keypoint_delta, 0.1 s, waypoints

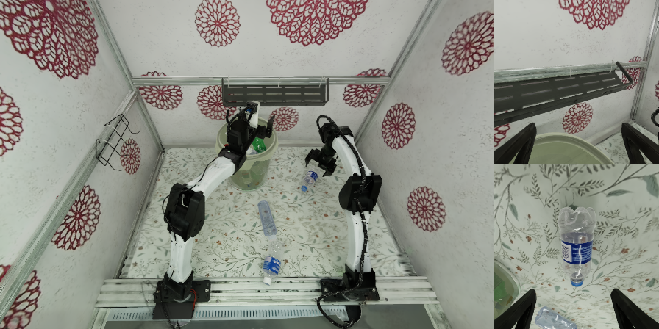R 323 769 601, -12 99 7, 81 14 -57, 85. L 56 509 677, 47 -13 87, 88 1 -47, 93. Camera 892, 0 77 64, 100 1 0

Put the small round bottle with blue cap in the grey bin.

R500500501496500500504501495 L499499499504499498496499503
